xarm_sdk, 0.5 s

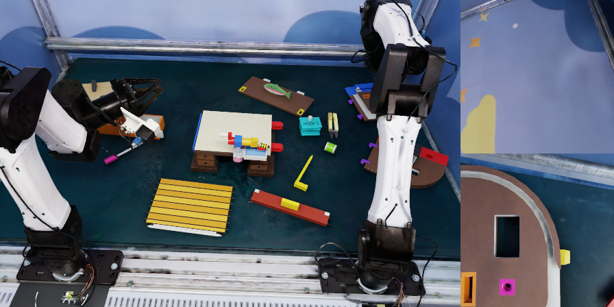R 491 -433 128, 10 -50 -86, -98 -19 0, 62. L 346 164 204, 55 -83 12, 36 10 -93, 29. Camera -296 -34 686, 67 3 -74, 4 -100 0
right.set_servo_cartesian([491.3, -433.4, 127.5, 179.9, -30.5, -79.0])
right.set_gripper_position(542)
left.set_servo_cartesian([346.3, 163.9, 203.7, -82.5, 20.7, -144.0])
left.set_gripper_position(256)

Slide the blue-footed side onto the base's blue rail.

right.set_servo_cartesian([495.1, -447.7, 94.8, 179.7, -30.3, -78.7])
right.set_gripper_position(550)
left.set_servo_cartesian([346.4, 163.9, 203.8, -82.5, 20.7, -144.0])
left.set_gripper_position(258)
